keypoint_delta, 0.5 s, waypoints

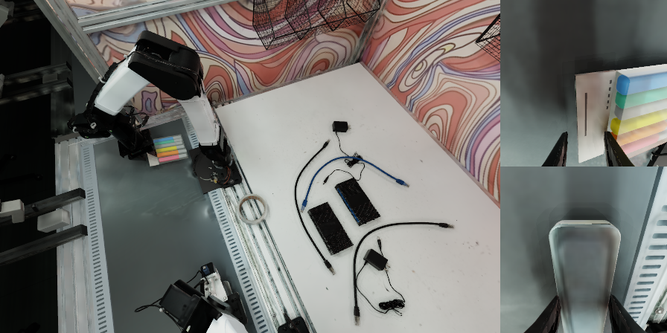R -60 683 -50, 6 100 1, 92 -6 38, 48. L -347 676 404, 10 99 3, 92 -10 39, 35. Camera 710, 0 88 47, 100 0 0

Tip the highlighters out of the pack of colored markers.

R471500482611496539587441529 L494477494548472519573495531
